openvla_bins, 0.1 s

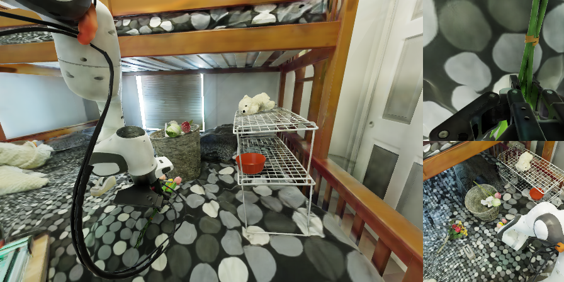R -208 258 650, 4 83 55, -99 -4 13, 15. Camera 476, -1 -95 -30

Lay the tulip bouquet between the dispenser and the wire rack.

128 129 128 128 128 129 1
